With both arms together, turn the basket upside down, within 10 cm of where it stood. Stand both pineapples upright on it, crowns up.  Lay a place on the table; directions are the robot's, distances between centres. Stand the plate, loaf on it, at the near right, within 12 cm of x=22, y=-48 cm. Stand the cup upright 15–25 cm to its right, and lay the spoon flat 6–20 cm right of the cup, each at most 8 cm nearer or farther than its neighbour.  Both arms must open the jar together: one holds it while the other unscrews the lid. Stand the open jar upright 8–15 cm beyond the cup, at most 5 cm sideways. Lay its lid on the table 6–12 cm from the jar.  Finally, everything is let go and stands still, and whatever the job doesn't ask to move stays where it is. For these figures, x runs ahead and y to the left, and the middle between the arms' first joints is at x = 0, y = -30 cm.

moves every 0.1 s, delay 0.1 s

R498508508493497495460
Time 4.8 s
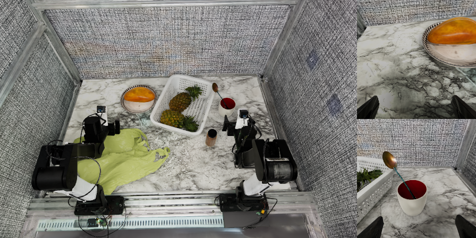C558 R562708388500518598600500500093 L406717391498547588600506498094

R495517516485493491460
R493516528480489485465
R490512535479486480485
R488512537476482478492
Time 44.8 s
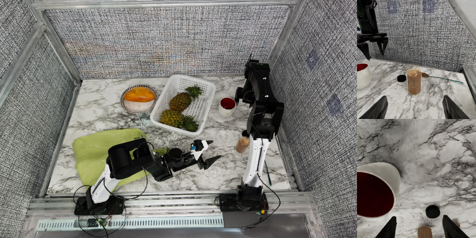C558 R574713407503600503597498474059 L533704343594493535535500406071

R480499516499508497500 L489501499499500504500
R490505506497506497500 L493505500499500504500
R496507499496504497500 L494506500499500504500
R500506497496502497500 L494504500
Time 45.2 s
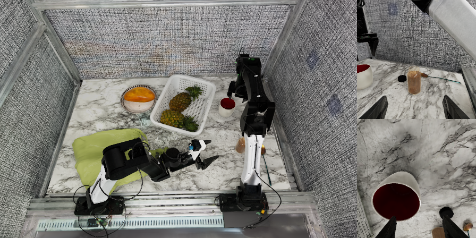C558 R567711413503600505595498468059 L531703342594494535535500406071

R501505499497501497500 L494503501
R500505500498500497500 L495501501
R500506501498500497500 L497500501
R500506500498500497500
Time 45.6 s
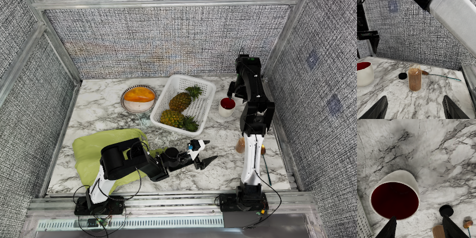C558 R567711412504600503594497466059 L530703343594496535535500406071

R499504500
hold
hold
R501498501
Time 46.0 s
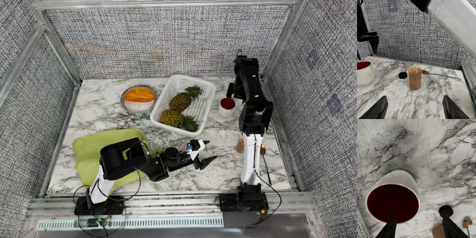C558 R567712412507600501594494467059 L530704342594497535535500406071

hold
hold
hold
hold
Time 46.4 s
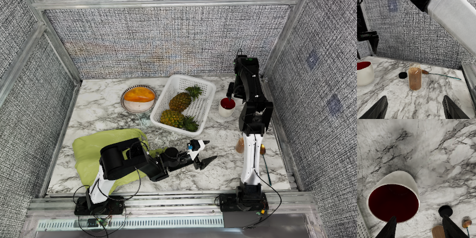C558 R567712412507600502594494467059 L530704342594497535535500406071

hold
R500510501499500501484
R500520503498500501484
R500528503498500501491
R500533502
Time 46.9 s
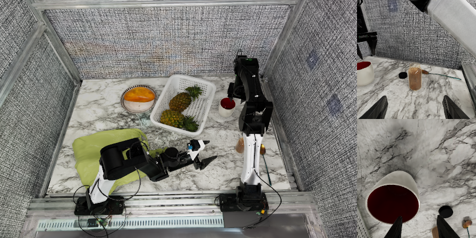C558 R567713412507600501594494467044 L530704342594497535535500406071

R501531501498500501500
R500524502
R500517503500500501500
R500515500
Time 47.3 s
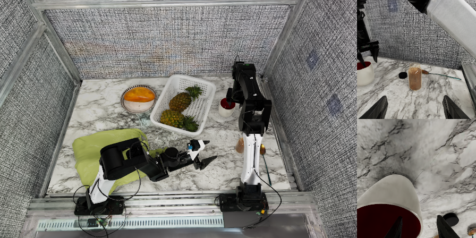C558 R567722412507600497594493467044 L530704342594497535535500406071

R500509501
R499507500
R499503501
R499502501
